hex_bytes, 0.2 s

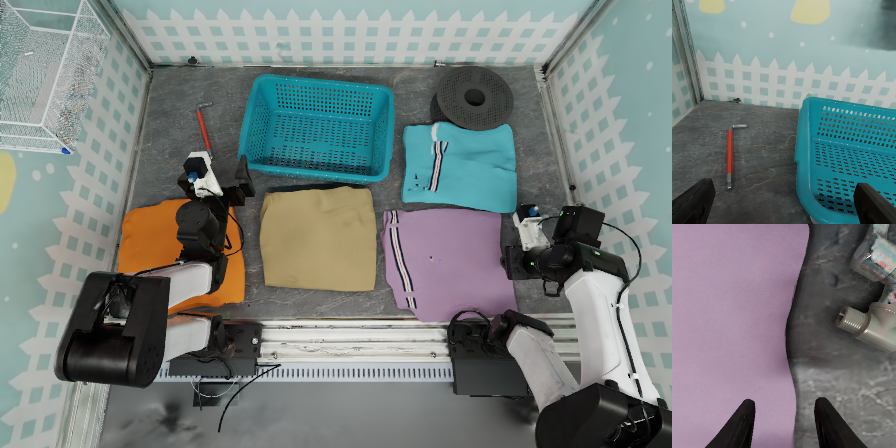R 404 770 165, 2 97 24, 100 -4 7, 40. L -237 682 356, 0 10 99, 100 -9 1, 93. Camera 837, 1 95 31, 100 -1 0

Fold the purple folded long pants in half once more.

7C480881D8057B7805975800800800800800800000
